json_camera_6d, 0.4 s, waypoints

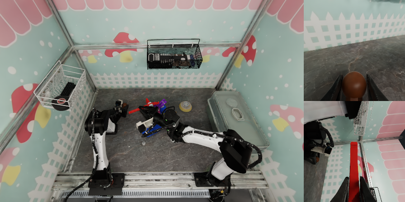R -60 45 722, -85 -45 29, 9 -65 -75, 17. L -216 35 1042, 36 -65 66, 93 29 -23, 38. Camera 883, 0 -63 -78
{"right": {"position": [-0.060, 0.045, 0.722], "rotation": [-0.527, 0.610, -0.592, 0.087, -0.654, -0.752], "gripper": 0.017}, "left": {"position": [-0.216, 0.035, 1.042], "rotation": [0.041, -0.699, -0.714, 0.930, 0.287, -0.228], "gripper": 0.038}}

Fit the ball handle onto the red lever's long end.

{"right": {"position": [-0.060, 0.045, 0.722], "rotation": [-0.527, 0.610, -0.592, 0.085, -0.655, -0.751], "gripper": 0.006}, "left": {"position": [-0.223, 0.075, 1.048], "rotation": [0.126, -0.853, -0.507, 0.929, 0.280, -0.241], "gripper": 0.033}}
